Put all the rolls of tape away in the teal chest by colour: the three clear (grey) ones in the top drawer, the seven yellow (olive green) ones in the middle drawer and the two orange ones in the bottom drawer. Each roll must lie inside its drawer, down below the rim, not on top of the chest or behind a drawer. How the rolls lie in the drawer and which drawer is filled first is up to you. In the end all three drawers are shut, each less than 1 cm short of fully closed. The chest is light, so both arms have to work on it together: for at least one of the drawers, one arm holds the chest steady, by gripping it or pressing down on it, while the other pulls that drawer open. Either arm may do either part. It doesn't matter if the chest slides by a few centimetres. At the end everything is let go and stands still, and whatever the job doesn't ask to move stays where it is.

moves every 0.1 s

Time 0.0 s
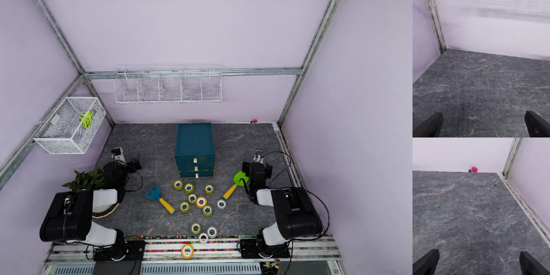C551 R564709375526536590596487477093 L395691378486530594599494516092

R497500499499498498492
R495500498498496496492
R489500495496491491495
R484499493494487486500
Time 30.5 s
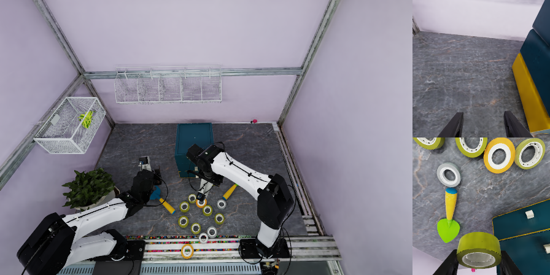C551 R510691347510598516410502543047 L431690361494543590599494510046

R535473493504507498490 L519494488498495500500
R535472493504506498490 L515498489498493502500
R537473492503506498490 L517501488497494503500
R543470491503507498490 L528501485497495503500
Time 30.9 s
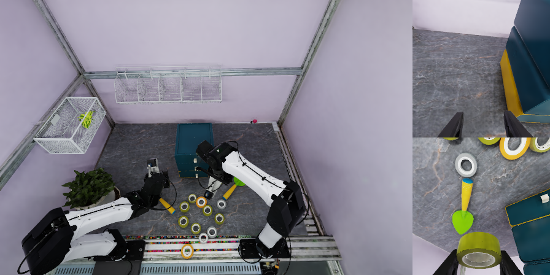C551 R522684346512598518413502550047 L444689357495545589599494509046

R535473492504506498490 L519499489499496502500
R535473491504504497490 L517499492499494503500
R537474491503504497490 L520500492500494504500
R543470490503505497490 L530499493500495504500
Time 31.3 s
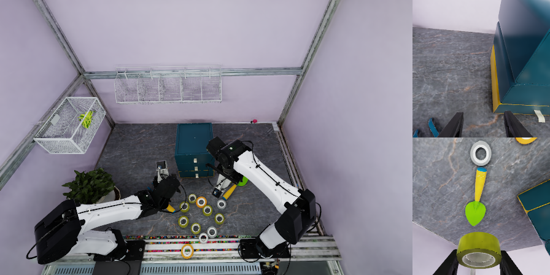C551 R530678345513597519416501554047 L452689354494546589599495510046

R535474492503504498490 L521498494500496503500
R527476492504502498490 L518499496501496503500
R522478494504502498490 L522500497502497504500
R522477495504502499490 L531501498502498505500
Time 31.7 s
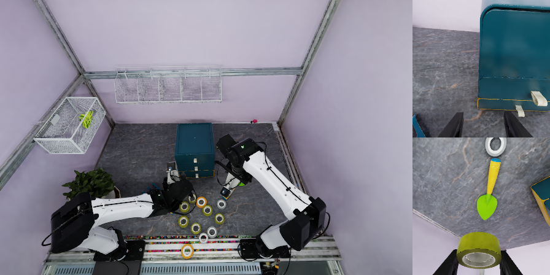C551 R540674343516597518419503559047 L464689353494546589600496508046

R518479497505502499490 L535502498502499505500
R512481497505501499490 L529500500503499505500
R507485497504500499490 L523500501503499505500
R505486498504500500490 L517500501503499505500
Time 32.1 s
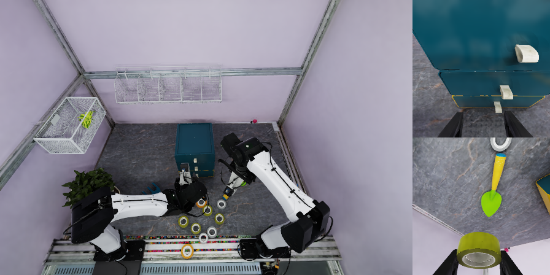C551 R542672342517597518420503560047 L476690353496544589600498506046

R505487499504500500490 L514499502503498504500
R504487499504500500490 L507498501503498504500
R504489499504500500490 L506498501502498504500
R503492499 L505499501502498504500
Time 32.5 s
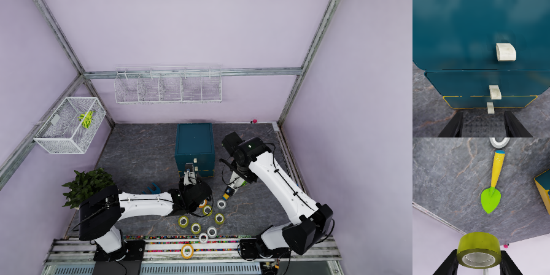C551 R543669342517596521420501560047 L480690353496543590600499505046

R502497500 L507499501502499504500
L506500500502499504500
L506500500502499504500
L507499501502499503500
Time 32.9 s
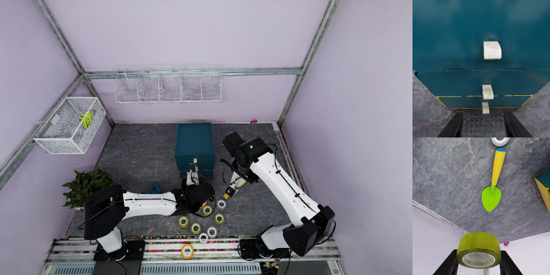C551 R544668342517596522420501560047 L483691353496543590600500505046

L506498502502499503500
L503498501502499503500
L501498501502499503500
L500498500502499504500
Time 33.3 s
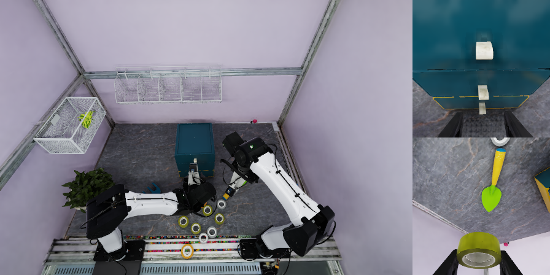C551 R544668342517596522420501560047 L484691354496543590600499504046

L500498500502499504500
L499498500502499504500
L499498501502498503500
L499499501501499503500
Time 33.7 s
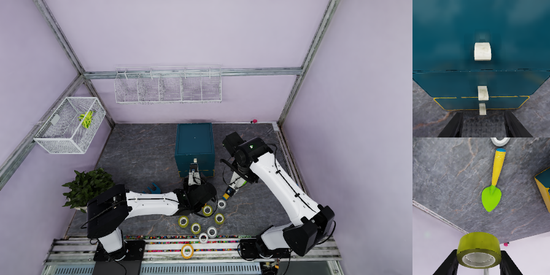C551 R544668342517596522420501560047 L484691354495542591600501505046

hold
hold
hold
hold
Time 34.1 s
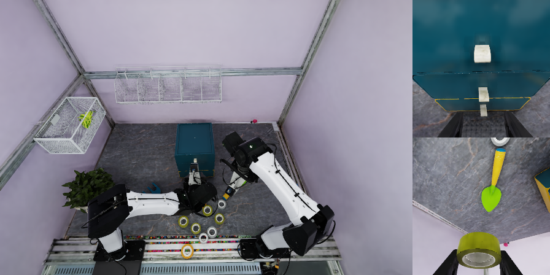C551 R544668342517596522420501560047 L484691354494541591600502505046

hold
hold
hold
hold
L500501505
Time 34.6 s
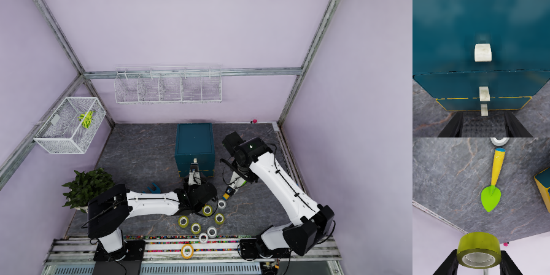C551 R544668342517596522420501560047 L484691354494541591600503505046

L500503510
L500505515
L501505517
L501504517500500498500
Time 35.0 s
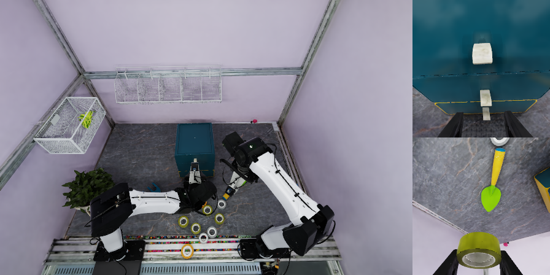C551 R544668342517596522420501560047 L483692356492541591600506506046

L503502514
L504501510500501497500
L504501510500501496500
L503502511500501496500
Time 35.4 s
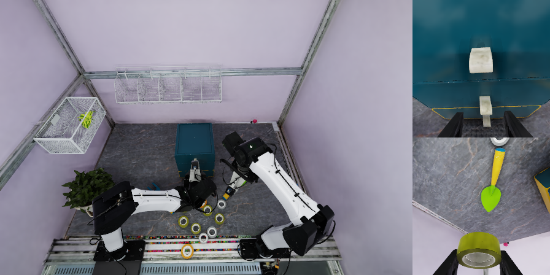C551 R544668342517596522420501560047 L484693359492540591600506506046

L503503513500501496500
L503503511500501497500
L503501508500501497500
L503500506500501497500
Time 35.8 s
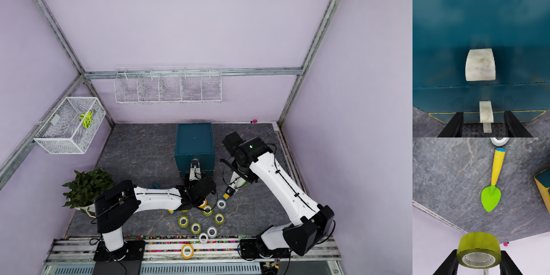C551 R544668342517596522420501560047 L483694361492540591600506506046

L503499505500501496500
L503499505499501496500
L503500504499501496500
L502500504499501497500
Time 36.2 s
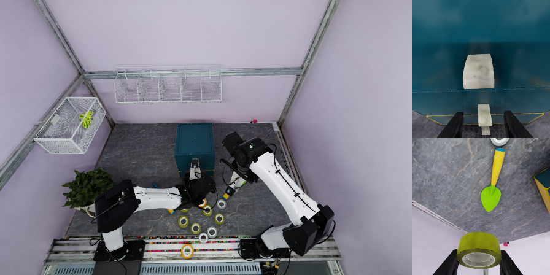C551 R544668342517596522420501560047 L484694362493541591600505505046

L502500502
hold
hold
hold
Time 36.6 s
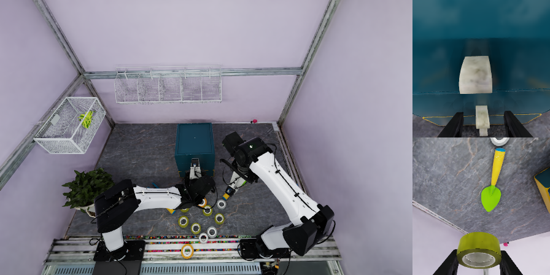C551 R544668342517596522420501560047 L484694362494541591600503505046

hold
hold
L499500500501499500460
L499500500501499500460
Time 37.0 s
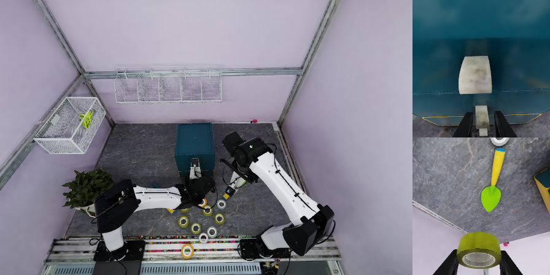C551 R544668342517596522420501560047 L484694362495541591600503505020

L499500500500499500475
L499500499500500500487
L499500499500500500486
L499500499500500500486
L497500492
L494500485
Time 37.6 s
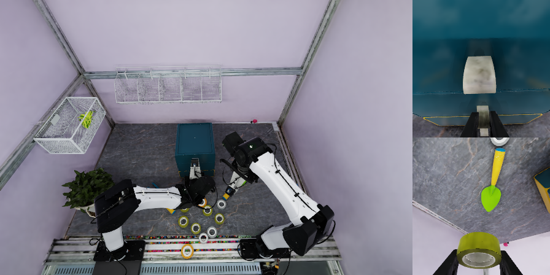C551 R544668342517596522420501560047 L484694362494541591600503505014

L495501471
L494501459
L495501450
L495502449
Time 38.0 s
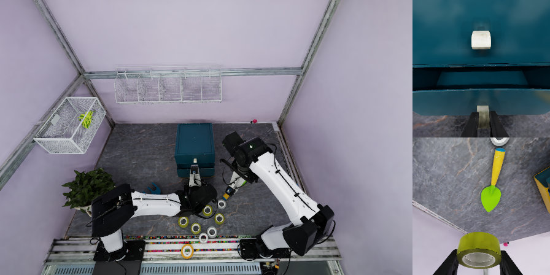C551 R543668342517596522420501560047 L484694352494540591600502506014

L494502454
L494502459
L494502468
L494502475
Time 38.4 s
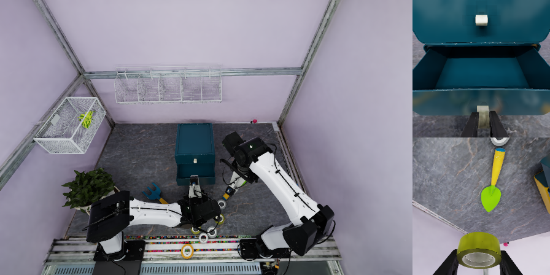C551 R543668342517596522420501560047 L485694341494540592600501506014

L493502484498499502533
L493502490499500502533
L494501494499500502524
L496500496
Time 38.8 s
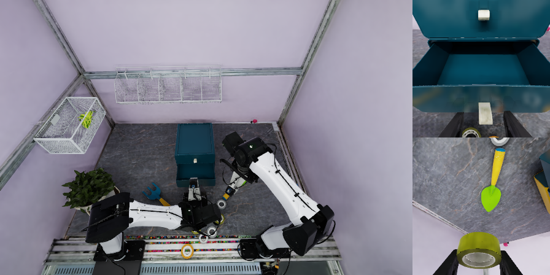C551 R543668342517596522420501560047 L485694339494540591600501506045

L495500496
L496500496
L497500488
L498499481
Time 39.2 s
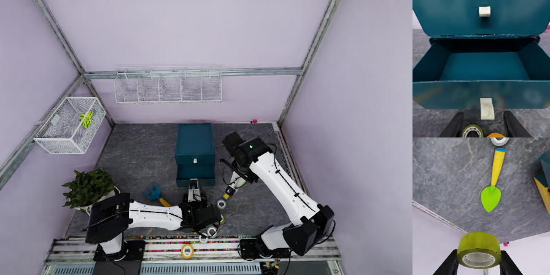C551 R543668342517596522420501560047 L484695337494541591600502505045

L494498476499504501500
L490496475499507501500
R494501501500498499490 L474494483499511501500
R487503503500496499490 L462493490498515502500
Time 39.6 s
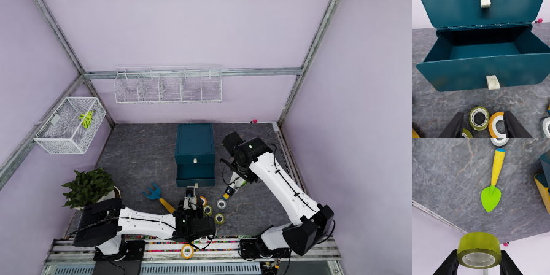C551 R543669342517596522420501560047 L481695329500542591600504499045

R487503503500496499490 L469494497498514501500
R477503506501494498490 L476492502498516500500
R469503509501492497490 L477494505497517500500
R464502511502491497490 L471497504497518502500
